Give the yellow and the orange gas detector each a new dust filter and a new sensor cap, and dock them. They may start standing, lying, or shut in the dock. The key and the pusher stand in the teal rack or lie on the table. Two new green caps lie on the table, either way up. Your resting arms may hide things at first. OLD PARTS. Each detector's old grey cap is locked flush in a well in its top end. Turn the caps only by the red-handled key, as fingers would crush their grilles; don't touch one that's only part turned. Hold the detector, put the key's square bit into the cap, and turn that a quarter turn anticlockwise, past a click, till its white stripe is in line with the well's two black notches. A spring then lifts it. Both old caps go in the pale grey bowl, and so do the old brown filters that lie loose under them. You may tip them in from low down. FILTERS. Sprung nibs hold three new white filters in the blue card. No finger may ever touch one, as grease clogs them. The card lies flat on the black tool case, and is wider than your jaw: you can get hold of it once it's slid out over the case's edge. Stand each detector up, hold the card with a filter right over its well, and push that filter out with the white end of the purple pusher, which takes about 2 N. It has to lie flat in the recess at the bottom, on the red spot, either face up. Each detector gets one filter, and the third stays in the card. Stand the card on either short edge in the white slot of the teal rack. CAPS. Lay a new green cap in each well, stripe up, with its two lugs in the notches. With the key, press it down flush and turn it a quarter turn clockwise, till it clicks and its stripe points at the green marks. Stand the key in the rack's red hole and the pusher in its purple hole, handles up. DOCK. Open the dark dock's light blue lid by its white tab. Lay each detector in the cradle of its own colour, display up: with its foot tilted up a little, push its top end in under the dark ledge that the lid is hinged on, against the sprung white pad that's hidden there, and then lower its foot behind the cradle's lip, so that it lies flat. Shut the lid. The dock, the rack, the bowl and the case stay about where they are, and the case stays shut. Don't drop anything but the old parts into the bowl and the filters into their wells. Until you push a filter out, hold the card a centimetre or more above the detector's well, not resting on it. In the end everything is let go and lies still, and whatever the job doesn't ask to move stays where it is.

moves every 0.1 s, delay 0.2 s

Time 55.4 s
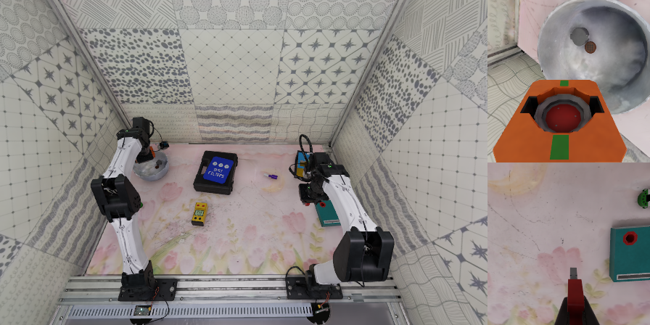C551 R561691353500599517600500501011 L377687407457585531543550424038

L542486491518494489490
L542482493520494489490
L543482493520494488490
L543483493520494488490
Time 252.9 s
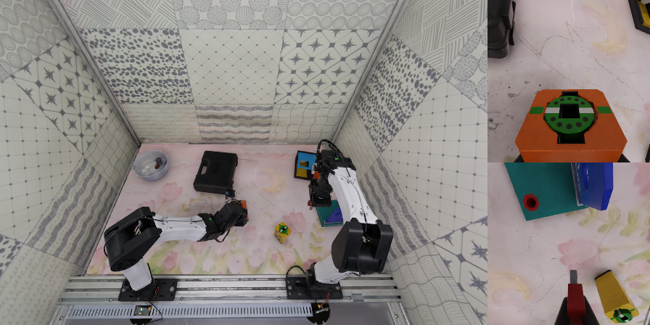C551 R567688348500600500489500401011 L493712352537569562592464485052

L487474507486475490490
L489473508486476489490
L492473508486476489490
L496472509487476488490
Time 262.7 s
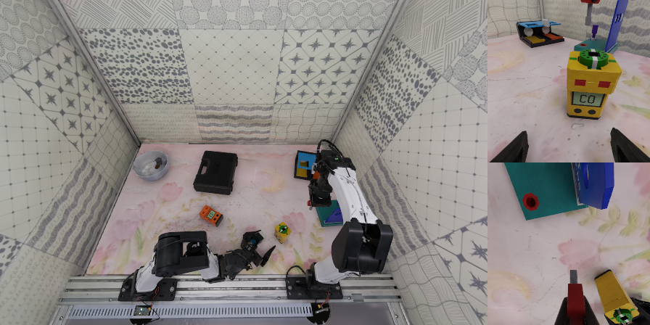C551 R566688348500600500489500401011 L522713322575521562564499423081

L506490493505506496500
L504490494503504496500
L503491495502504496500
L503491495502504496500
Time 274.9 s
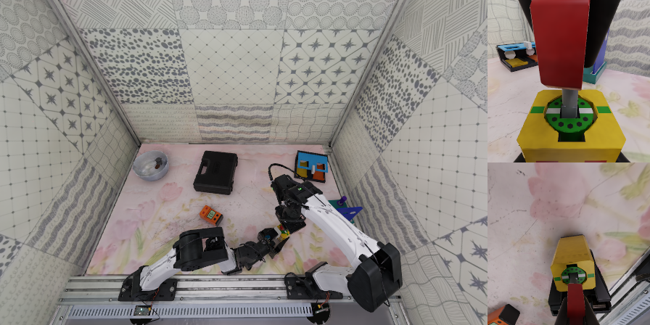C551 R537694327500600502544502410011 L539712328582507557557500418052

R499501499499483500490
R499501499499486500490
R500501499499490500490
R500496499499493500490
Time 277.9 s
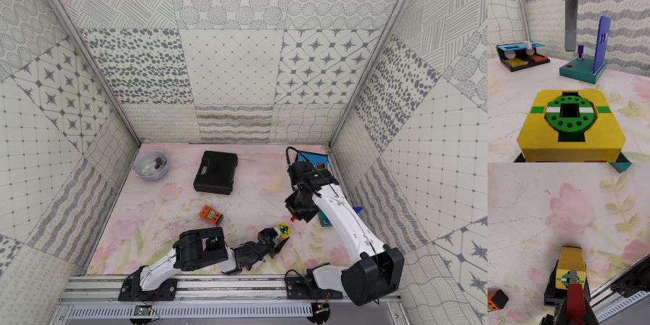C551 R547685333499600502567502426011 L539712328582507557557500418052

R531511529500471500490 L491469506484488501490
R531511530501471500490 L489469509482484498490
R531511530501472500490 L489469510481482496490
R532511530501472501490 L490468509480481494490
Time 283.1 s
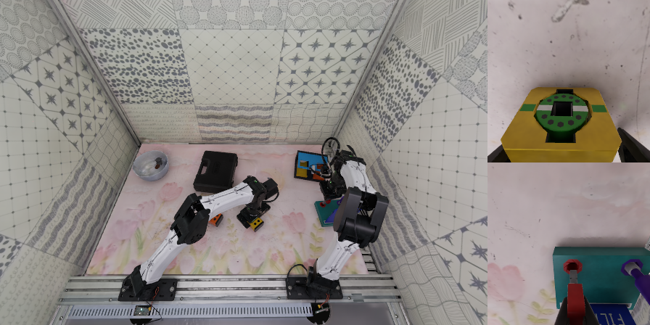C551 R589705363500600500600500509011 L508721346503600495575501566092

L493486497498500503500
L494485498
L493486497498500503500
L491489496498500503500
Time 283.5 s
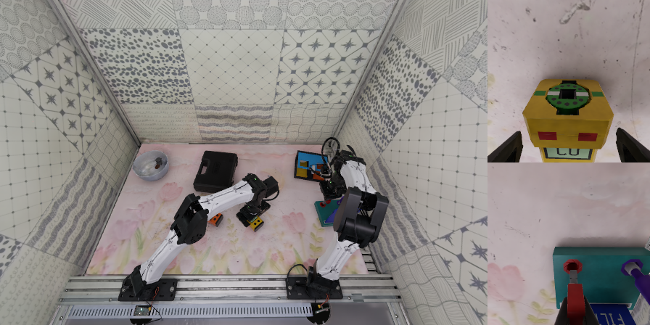C551 R589705363500600500600500509011 L507717345502600494575502566092

L492493496498500503500
L494495498498500502500
L497493501
L500492503500500500500
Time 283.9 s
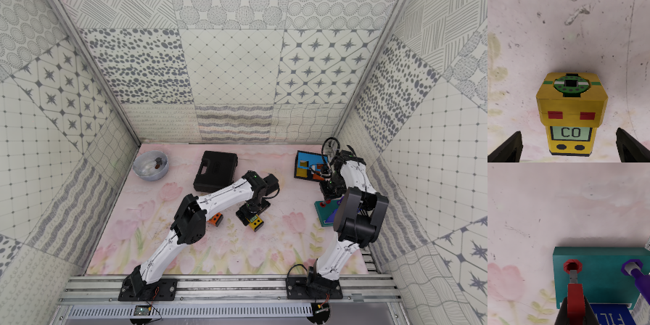C551 R589705363500600500600500509011 L506713345501600493575503566092

L500494502500500500500
L499498501500500500500
L498500501
L497501501
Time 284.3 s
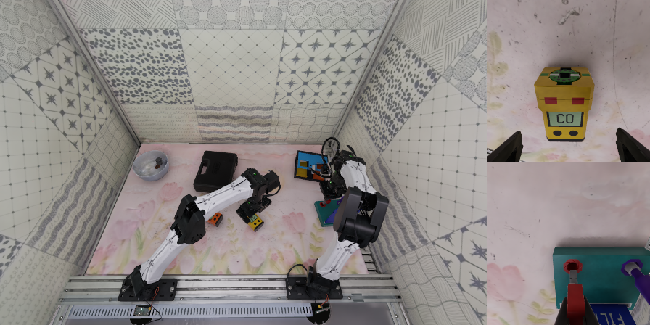C551 R589705363500600500600500509011 L508709346504600495575500566092

L498501501
L497503500
L497502501
L497503501
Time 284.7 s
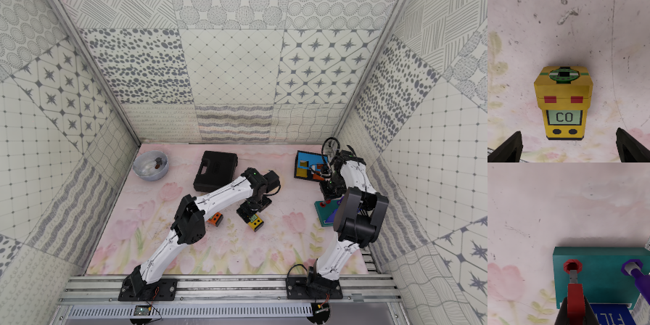C551 R589705363500600500600500509011 L508709346504600495575500566092

L497503500
L499503499
L499503499
L499502499
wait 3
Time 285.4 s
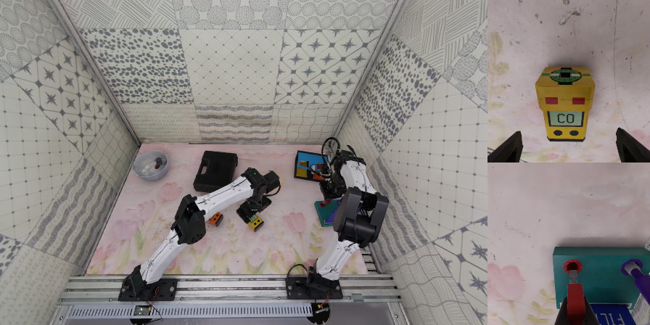C551 R589705363500600500600500509011 L508710346503600495575501566092

hold
R499503500
R499507501
R499507501
R499507500
R499506499
R499505499
R499505499
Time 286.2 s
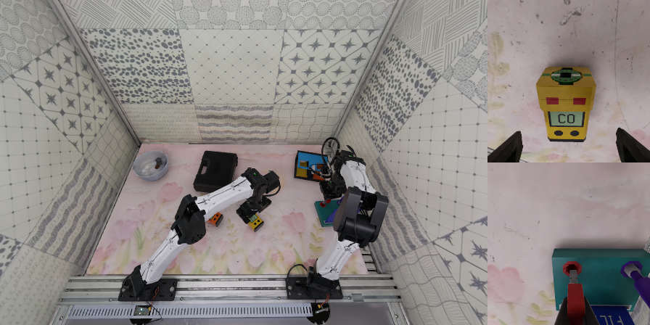C551 R589706364501600500600499509011 L507710346503600495575501566092

R499506499
R499507499
R499507499
R499507500
R499508501
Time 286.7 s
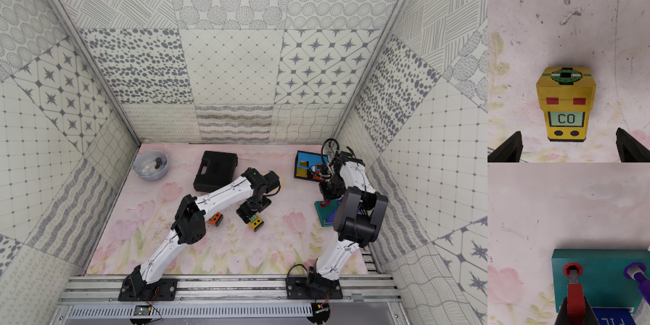C551 R589707363500600500600500509011 L507710346503600495575501566092

R500506501
R500507501
R500507501
R500509501
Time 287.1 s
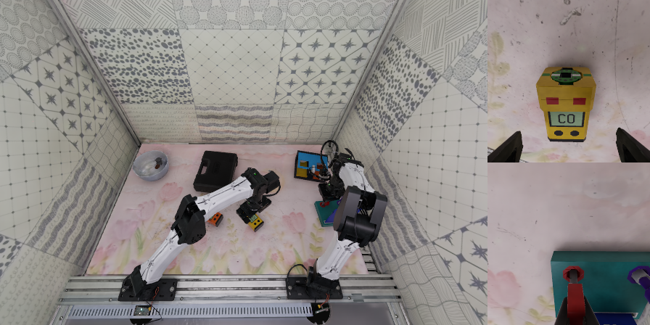C551 R589709363500600499600500509011 L507710346503600495575501566092

R500507501
R500504502
R500501502
hold
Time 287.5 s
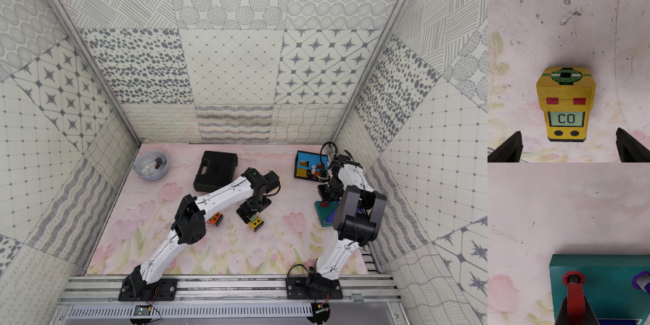C551 R589712363500600499600500509011 L507710346503600495575501566092

hold
hold
R499500500501500500523 L492493502500498500500
R499500500501500500523 L485485503500496500500
R500500500501500500519 L474479505500493500500
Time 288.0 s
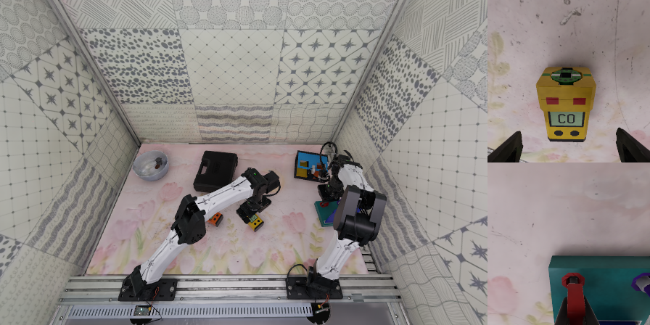C551 R589712363500600500600500509013 L507710346503600494575501566092

L467469509501490498500
R500485500 L462465511503488496500
R499472500 L463467513504487495500
R498458506506501499500 L466475512504488495500
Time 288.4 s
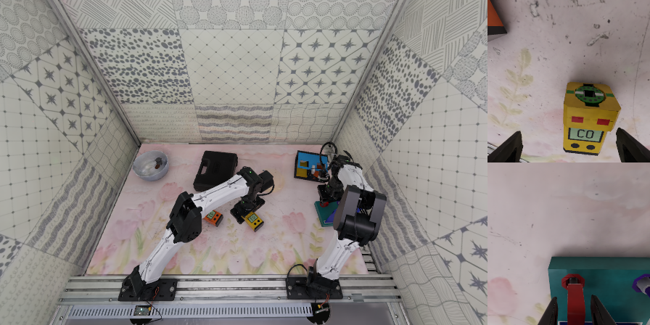C551 R589712363501600500600499509033 L499709346499600491571507570092

R497448513512503499500 L470481512504489495500
R497453511512503499500 L479485510504491495500
R495458515517505499492 L477483510505490495500
R494464520521506499492 L474481511505489495500
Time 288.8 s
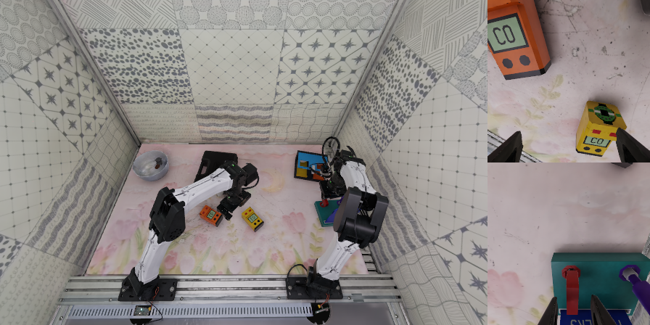C551 R590704366501600505600499508033 L486705348500600491562507578092

R492472525525507499488 L466480512505488496500
R492478530528508498493 L463479514505487496500
R493487534529508498489 L463480513505487496500
R495491538531508498493 L463482512505487497500
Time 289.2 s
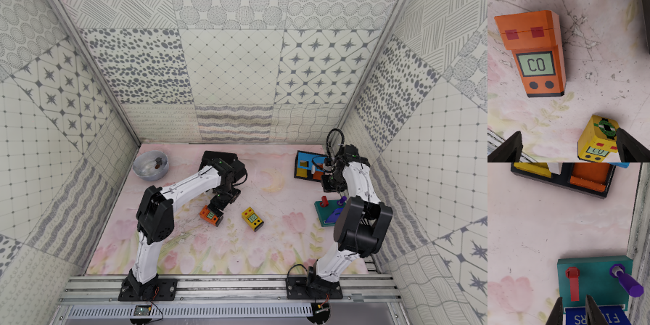C551 R588696369502598521600497502021 L475703350501600491554507584092

R497492542533509497491 L463483511505488497500
R498491544535509497495 L463483511505488497500
R498491547536509496500 L462483511505488497500
R500491548537509496500 L462483512505488498500
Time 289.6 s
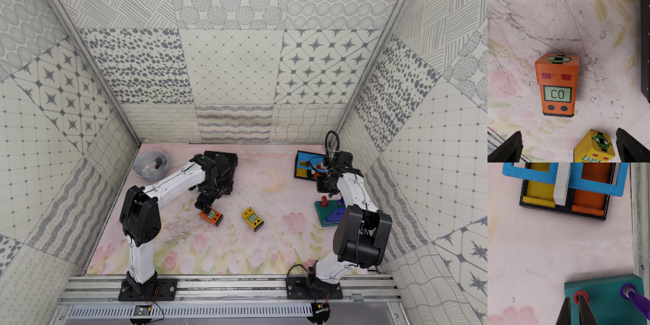C551 R585700375505591541600497495008 L462700353503600492542506590092

R501492548537509495494 L462483511504488498500
R503491548538510495494 L461484510504489498500
R505490545537510495500 L460485508503489499500
R505492542535510496500 L460484506503490499500
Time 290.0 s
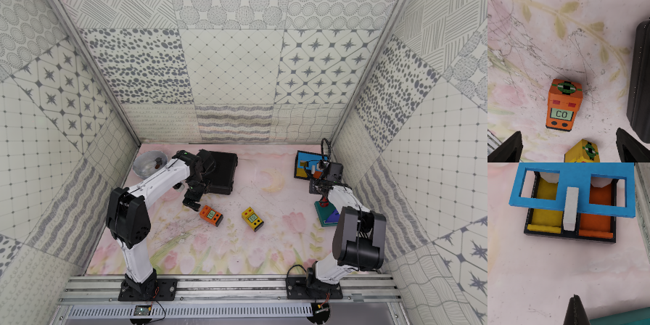C551 R581707383508579561599498488000 L450698357504600494529504596092

R507487533527508496500 L473486503503494499500
R508481528521506496500 L475488501503495499500
R509477524517505497500 L477490501503496499500
R508483519513504497500 L476490501503495499500
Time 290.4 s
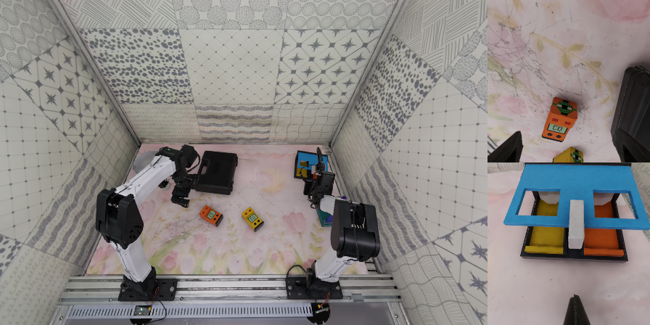C551 R580712390513565575599500483000 L438696359505600495516504599092

R506489513509504498500 L482490502503497499500
R505491510507503498500 L486492501503498499500
R505491508506503498500 L490495500503499499500
R504492507506503498500 L489497500503499499500
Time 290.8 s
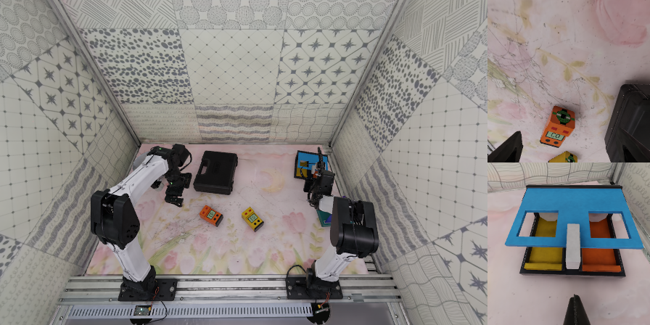C551 R581710393515558580598500481000 L431696360505600496511504599092

R504494506505503498500 L489497501504498499500
R504494506505503498500 L491495504505499499500
R503494506505503498500 L492494505505499499500
R503494506505502499500 L492495505505499499500
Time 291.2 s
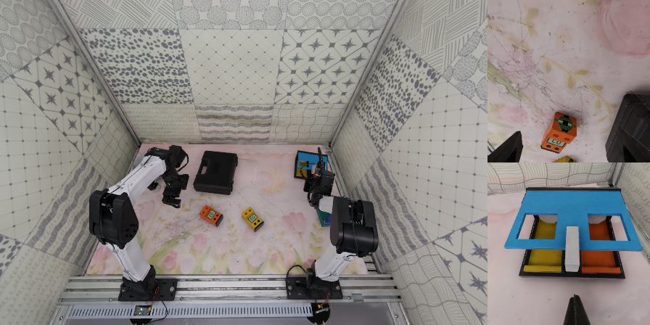C551 R582710394515557580598500481000 L428698359505600494508506599092

R503494505505502499500 L492495504505499499500
R504494505505502499500 L495495503505500499500
R504493505505502499500 L498493503505500499500
R504493506505502499500 L499491503505501499500
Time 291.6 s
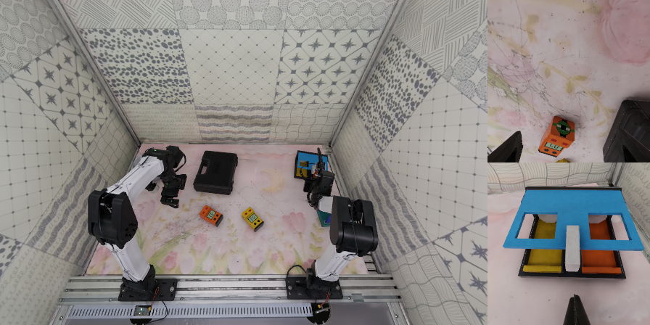C551 R582711394516557581598500481000 L426699360505600494506506600092

R503492506504502499500 L499490503505501499500
R503492506504502499500 L499491503505501499500
R503493505504502499500 L499492502504500499500
R503494504503502499500 L499495501
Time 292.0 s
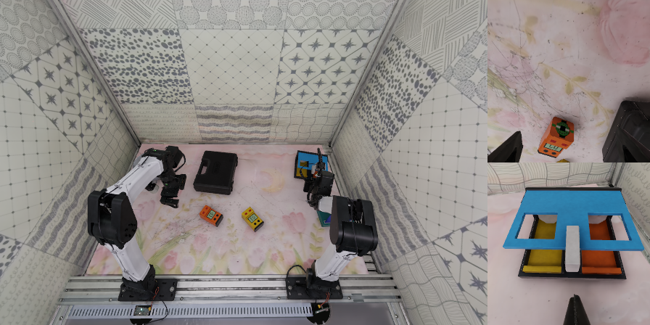C551 R582711394516557581598500481000 L426698360506600495506504600092

R503496503502502499500
R501498501
hold
hold
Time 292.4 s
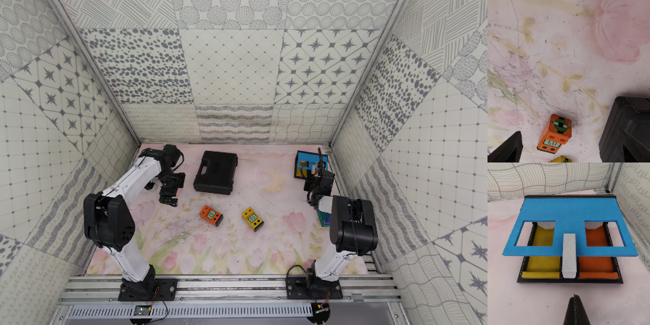C551 R582709395518554582598500479000 L425696361506600498506501600092

hold
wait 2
R499500509502499500500
R497501517503498500500
R498510522501498501500
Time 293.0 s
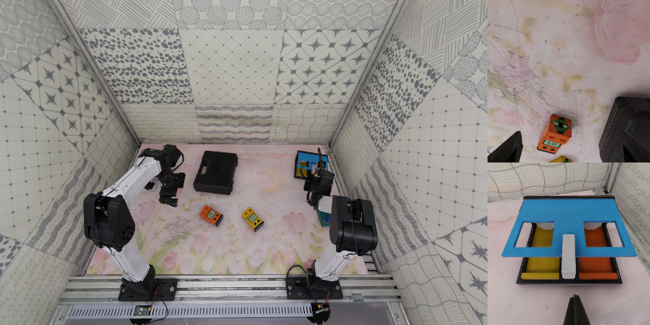C551 R582709395518554582598500479000 L425696361506600498506501600092

R499515522498498501500
R500511516496499501500
R500505510495499501500
R499498500493499502500
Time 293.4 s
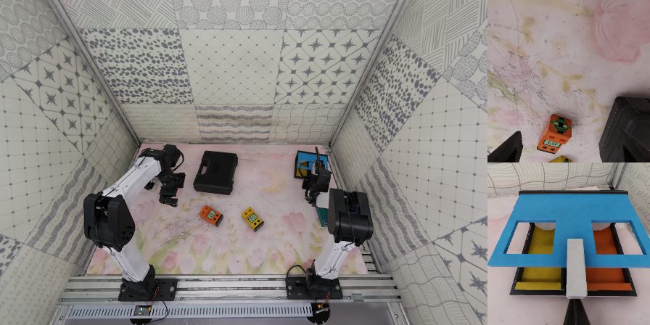C551 R582714400517555581598500479000 L425696361506600498506501600092

R498496493490499502500
R498490492490499502500
R498480493491499502500
R499470499494499502500
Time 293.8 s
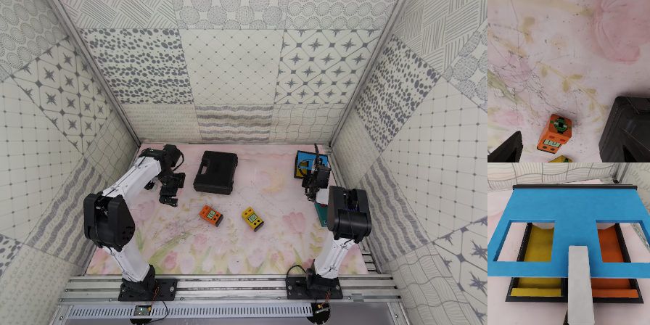C551 R582716402517561578598499479000 L425696360506600498506501600092

R500466502496499502500
R501467506496499501500
R502464510
R503458516501499501500
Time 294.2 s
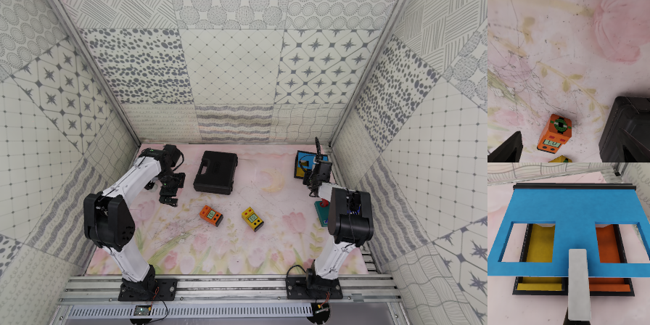C551 R582712401516568572598499479000 L425696360506600498506501600092

R504453522503499500500
R505449528505499500500
R506449531507499500500
R506463527503499501500
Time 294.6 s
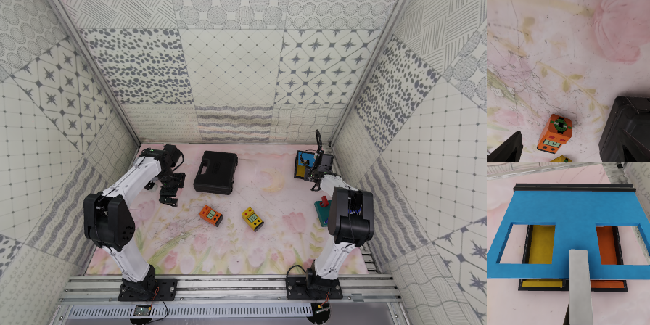C551 R582706403515573566598499479000 L425696360506600498506501600092

R504481519497499502500
R504491517493499502500
R504492516493499502500
R505490519494499502500
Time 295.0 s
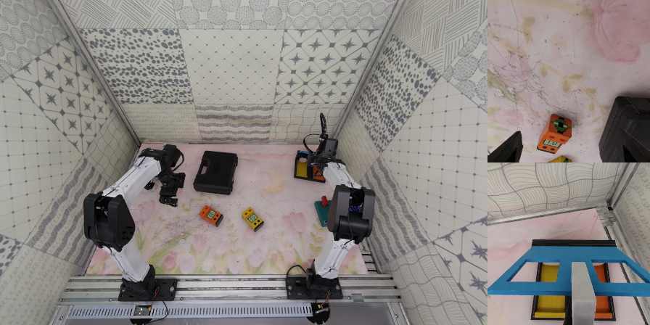C551 R584691414516568572598499479000 L425696360506600498506501600092

R505490521496499502500
R505491522497499501500
R505492521498499501500
R505494519
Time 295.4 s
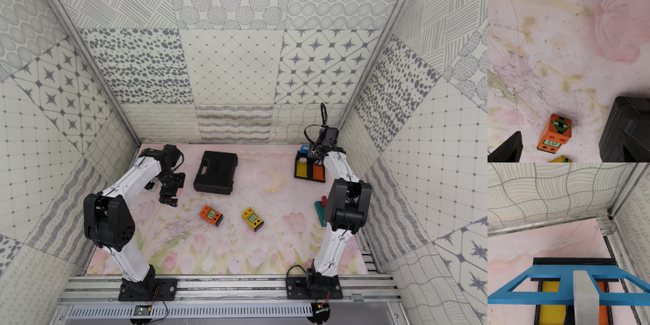C551 R586687422515570570598499479000 L425696360506600498506501600092

R505495518
R506494519500499501500
R506494521502499500500
R505491516504499500500
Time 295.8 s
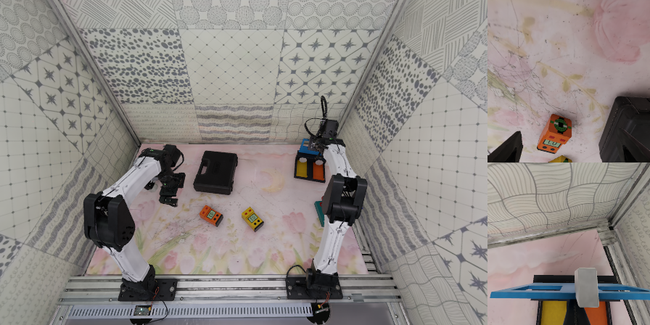C551 R587684430515569570598499479000 L425696360506600498506501600092

R505488512505499500500
R504489506504499500500
R504490505503499500500
R502487495
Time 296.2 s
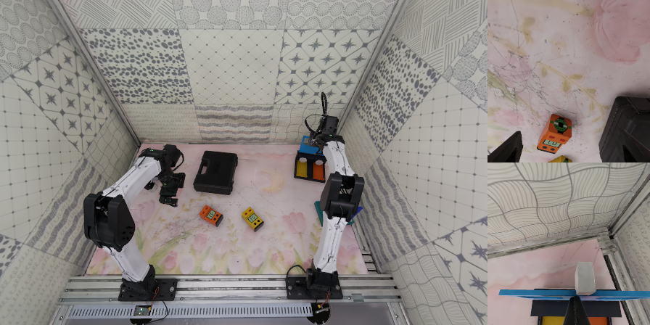C551 R587682435516567572598499479000 L425696360506600498506501600092

R499482484
R497478475
R496468468
R498462476505499500500
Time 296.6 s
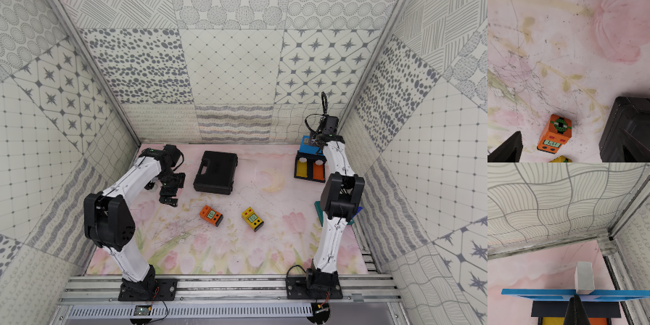C551 R587683434516568572598499479000 L425696360506600498506501600092

R499467485505499500500
R500479492503499500500
R501490494
R501492494
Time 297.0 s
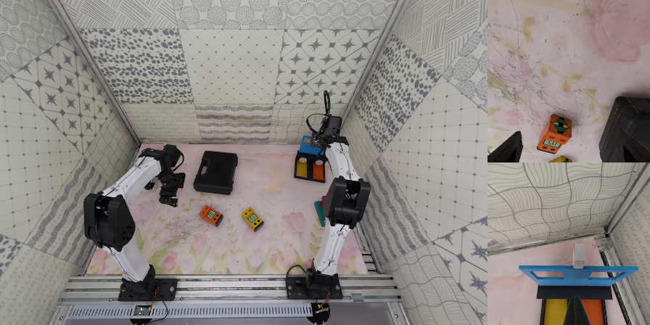C551 R586676428516566574598499479000 L425696360506600498506501600092

R501492495
R501493495
R501493495
R500493495
R500495497
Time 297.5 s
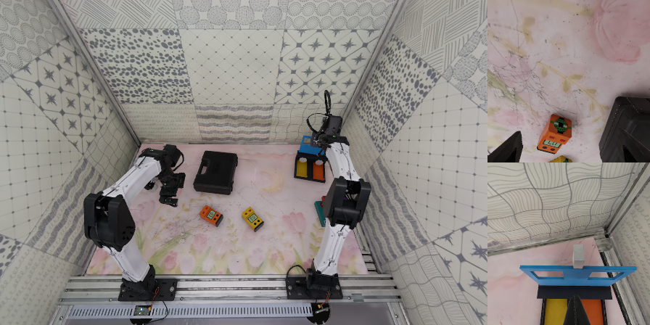C551 R587675428516566574598500480000 L425696360506600498506501600092

R499498499
R500502500
R500503500
R500503501
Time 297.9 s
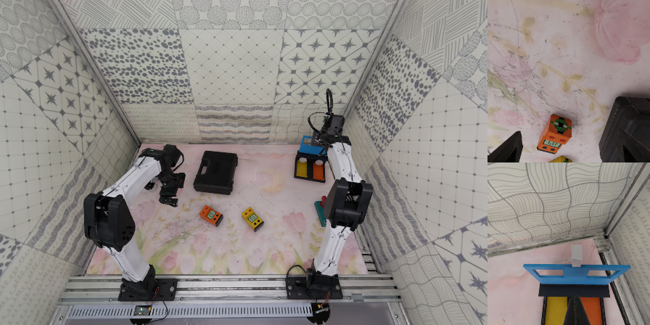C551 R587673427515565574598500480000 L425696360506600498506501600092

R500502501
R500502501
R500502501
R500502501
R500502501
R500502501
R496502495500498500514
R491501488500496500506
R483502479500493500506
R477493474503491500500
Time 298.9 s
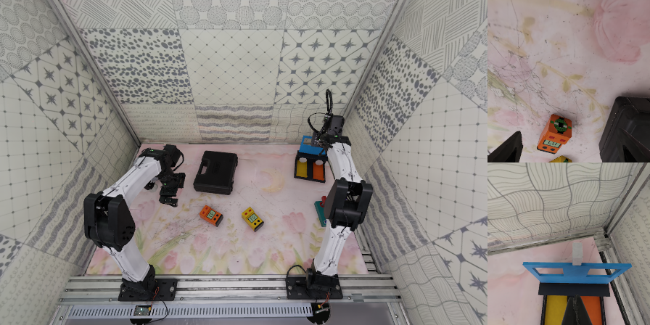C551 R586675426514566573598500481005 L425696360506600498506501600092

R474486473506490499507
R472486474507489499505
R469490477507488499508
R469495477506488500506
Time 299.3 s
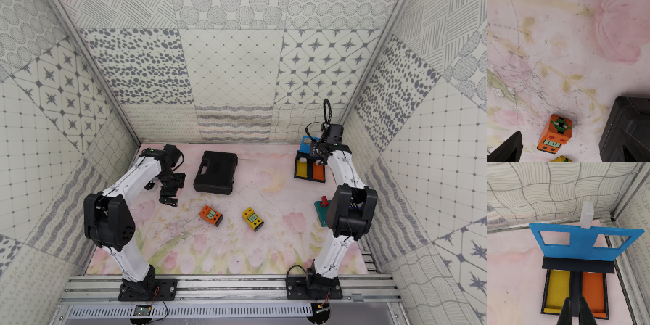C551 R582679415510570571599500487009 L425696360506600498506501600092

R470498477505488500508
R470498476505489500505
R470497476505488500508
R469497475505488500506
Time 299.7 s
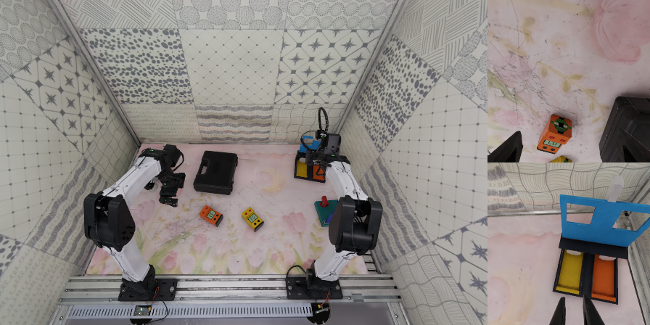C551 R574681405502569572600500497019 L425696360506600498506501600092

R470498475505488500508
R470499475504488500505
R470500474504488500508
R470501474504489500506
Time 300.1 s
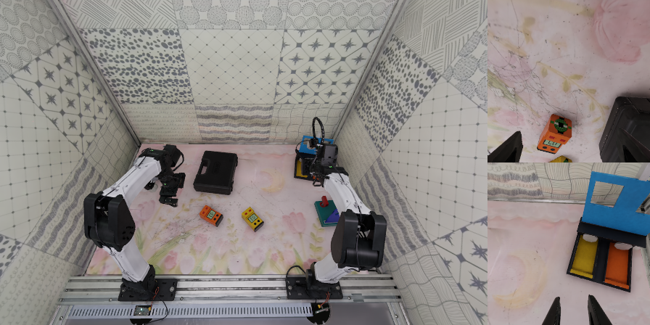C551 R566683395495569573600500507028 L425696360506600498506501600092

R470502473504489500508
R470502473503489501505
R471502474503488501508
R471503473503488501506
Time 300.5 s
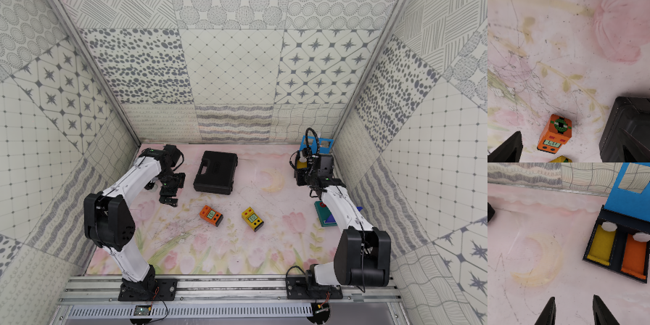C551 R558685384487568572598500518038 L425696360506600498506501600092

R470505472503488501508
R470505472502489501505
R471505472502489501508
R472505472502489501506
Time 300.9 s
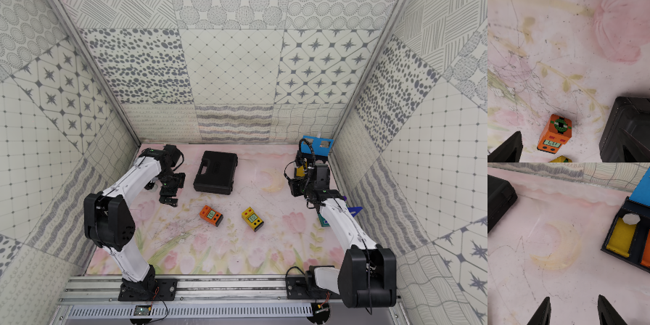C551 R550688374480568570596500528047 L425696360506600498506501600092

R472507470502489501508
R472507470501489500505
R472508470501489500508
R473508470500490500506
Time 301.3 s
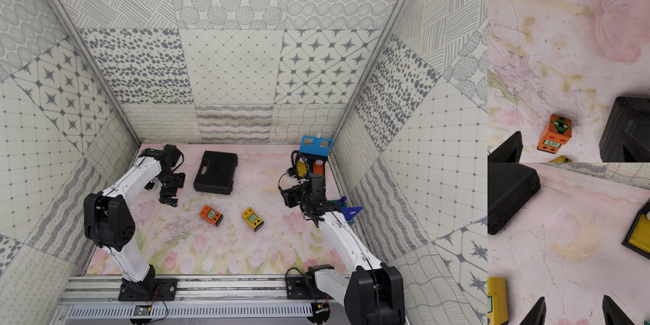C551 R542690364472567568592500538057 L425696360506600498506501600092

R475511468499491500508
R476512468499492500505
R478513469499493500508
R479515469498494500506
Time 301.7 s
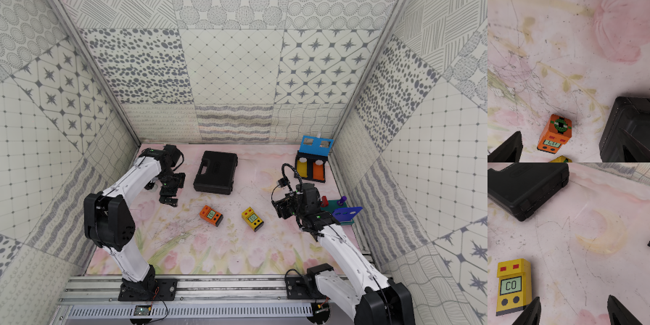C551 R532692354463566565586499550066 L425696360506600498506501600092

R481519471498494500506
R482522472498495499500
R486525477498497499500
R488522485500499500500
